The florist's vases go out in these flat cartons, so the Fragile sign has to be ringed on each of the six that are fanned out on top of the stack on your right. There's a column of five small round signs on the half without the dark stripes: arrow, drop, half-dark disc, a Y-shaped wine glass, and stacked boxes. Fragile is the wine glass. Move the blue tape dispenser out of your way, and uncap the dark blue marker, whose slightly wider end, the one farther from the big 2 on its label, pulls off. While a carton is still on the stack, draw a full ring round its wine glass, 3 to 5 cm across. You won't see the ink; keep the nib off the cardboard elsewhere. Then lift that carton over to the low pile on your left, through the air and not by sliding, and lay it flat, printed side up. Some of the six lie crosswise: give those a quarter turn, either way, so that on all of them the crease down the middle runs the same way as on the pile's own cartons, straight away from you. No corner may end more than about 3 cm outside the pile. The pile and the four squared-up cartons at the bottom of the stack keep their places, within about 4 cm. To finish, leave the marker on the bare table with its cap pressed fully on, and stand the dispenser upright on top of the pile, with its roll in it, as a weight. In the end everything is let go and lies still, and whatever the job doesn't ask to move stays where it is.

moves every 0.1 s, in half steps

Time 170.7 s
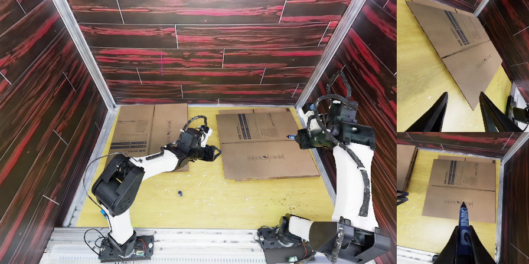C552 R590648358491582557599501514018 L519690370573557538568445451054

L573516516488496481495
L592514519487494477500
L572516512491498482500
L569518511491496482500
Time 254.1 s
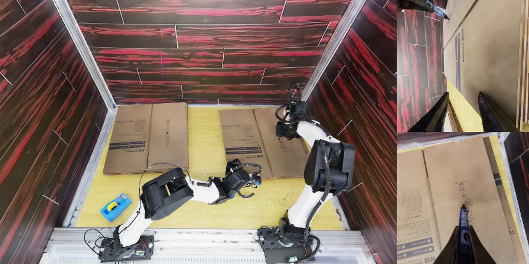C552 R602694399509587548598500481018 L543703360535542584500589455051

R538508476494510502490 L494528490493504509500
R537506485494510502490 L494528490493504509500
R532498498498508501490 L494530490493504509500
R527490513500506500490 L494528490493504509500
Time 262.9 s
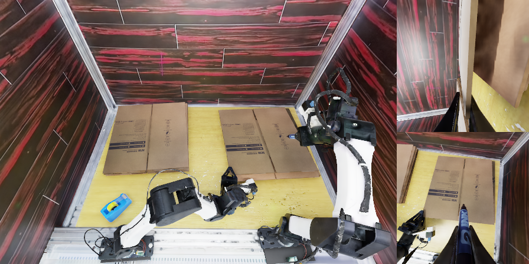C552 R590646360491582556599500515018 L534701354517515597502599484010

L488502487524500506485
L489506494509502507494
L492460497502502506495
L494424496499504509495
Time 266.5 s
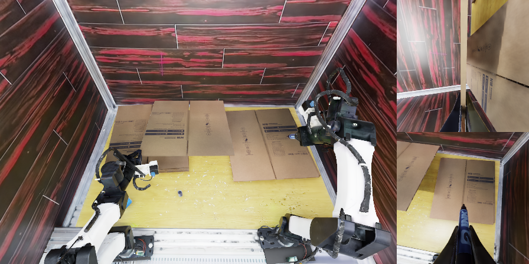C552 R590646360491582556599500515018 L435675362521522595499597478005

L450460494520520501495
L458454497520516503495
L464444501523520504495
L460436503524520506495
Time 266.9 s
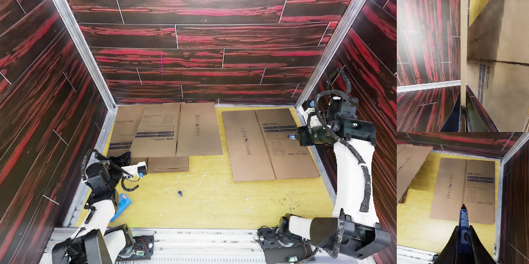C552 R590646360491582556599500515018 L423678362520524595502597475005

L448438504525520507495
L457444500523516508495
L459450499521516509495
L456454498518516508495
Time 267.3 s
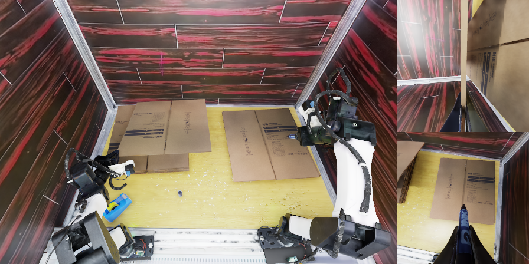C552 R590646360491582556599500515018 L411676363519522596503597477005

L444456499516514507495
L454456497516512509495
L460458497516512509495
L470464495514514507495
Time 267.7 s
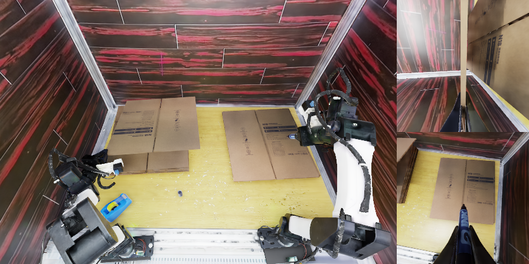C552 R590646360491582556599500515018 L400675363516521596503597478005

L468466496513514506495
L470464495511512506495
L481468495511512506495
L491472493510514504495
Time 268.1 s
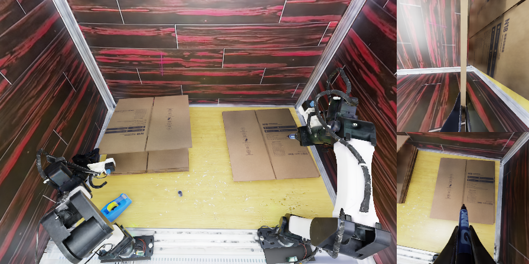C552 R590646360491582556599500515018 L392673363514520597502598479005

L497476493510514503495
L504476494509514501495
L504472494508512503495
L502472495508512503495
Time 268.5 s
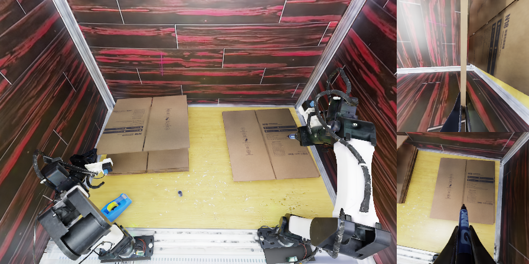C552 R590646360491582556599500515018 L389673363514520597502598479005

L498474494507512501495
L495478493507512501495
L501480493507512501495
L510480492507512501495
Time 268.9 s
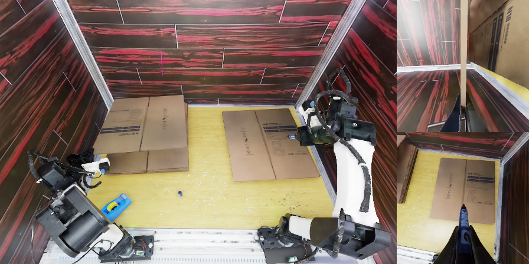C552 R590646360491582556599500515018 L386673363513521597501598479005

L515478494509514501495
L517478493509514501495
L517476493509512501495
L515474494509512501495
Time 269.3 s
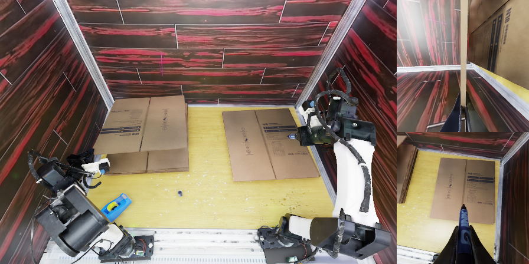C552 R590646360491582556599500515018 L387673363514520597502598479005

L515476494507512501495
L513478495507510501495
L510480498505506502495
L506486498
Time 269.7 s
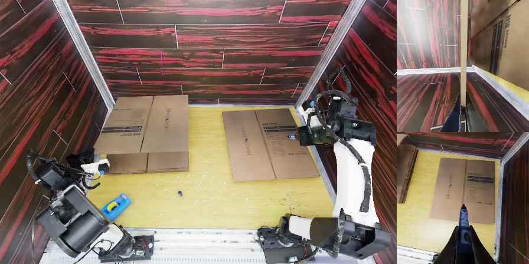C552 R590646360491582556599500515018 L388671362518518597501598482005

L502492499
hold
hold
hold
L493512503509498507495
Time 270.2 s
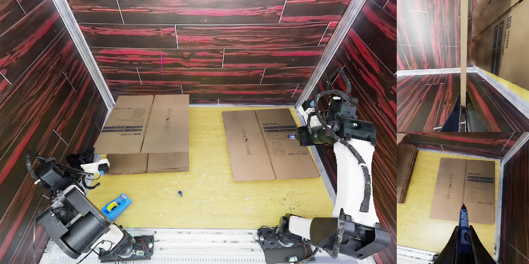C552 R590646360491582556599500515018 L389670362519516597499599483005

L489524504517498515495
L489554500516498513495
L494584496510498504495
L499590492506498500495
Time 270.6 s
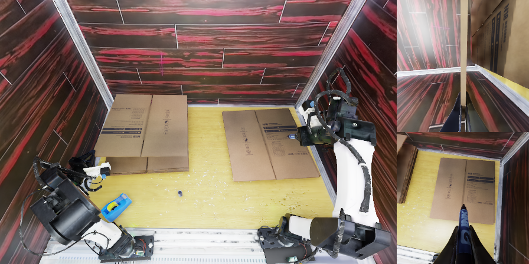C552 R590646360491582556599500515018 L387678363517511598495599489005

L501588491506498498495
L503586490498496494506
L504586490490496491500
L507576486478492487514
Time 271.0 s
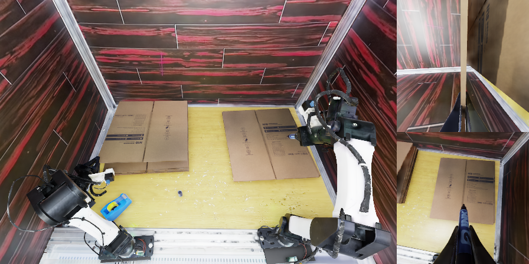C552 R590646360491582556599500515018 L386690363518512598498599488007

L508574482467490487500
L507568480461488488500
L506560478456486492495
L504552479455484494504
